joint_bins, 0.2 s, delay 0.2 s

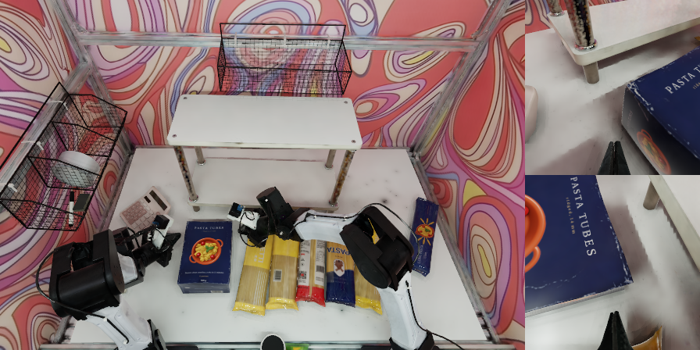R joints 43 125 78 -1 -24 -24, 349 108 39, 19 71 -68, 97 -26 0, 0. L joints 24 99 22 33 51 38, 332 310 37, 73 -52 -44, -58 -82 -1, 0. Camera -115 51 891, 63 -1 -78, 0 -100 1

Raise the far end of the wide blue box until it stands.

128 128 128 128 128 128 0 128 128 128 128 128 128 0
